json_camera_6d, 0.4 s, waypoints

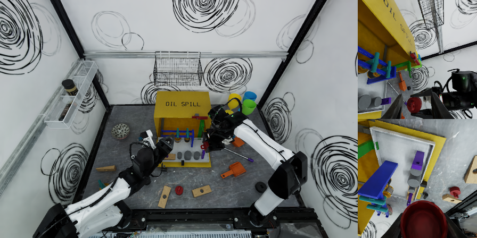R 137 136 807, -37 55 75, 21 83 -51, 50. L -37 93 746, 53 -59 61, 35 -50 -79, 38. Camera 901, 1 -64 -77
{"right": {"position": [0.137, 0.136, 0.807], "rotation": [0.904, 0.033, 0.427, 0.212, 0.832, -0.513], "gripper": 0.050}, "left": {"position": [-0.037, 0.093, 0.746], "rotation": [-0.769, -0.637, 0.056, 0.355, -0.497, -0.792], "gripper": 0.038}}

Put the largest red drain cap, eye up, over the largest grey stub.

{"right": {"position": [0.115, 0.130, 0.803], "rotation": [0.883, 0.047, 0.467, 0.220, 0.837, -0.500], "gripper": 0.038}, "left": {"position": [0.011, 0.121, 0.751], "rotation": [-0.735, -0.640, 0.226, 0.208, -0.529, -0.822], "gripper": 0.036}}
